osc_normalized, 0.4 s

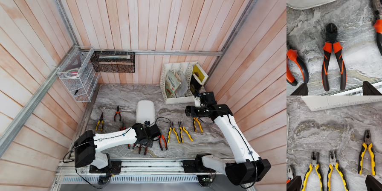R 287 -269 221, 50 7 -87, 1 -100 -7, 85. L 137 53 98, 23 -9 -97, -27 -96 3, 72. Camera -121 73 892, 63 -1 -78, -1 -100 1

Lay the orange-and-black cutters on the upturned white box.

[0.000, -0.002, 0.003, 0.000, -0.004, 0.004, -0.93, -0.038, -0.024, -0.004, 0.018, -0.017, -0.007, -0.63]
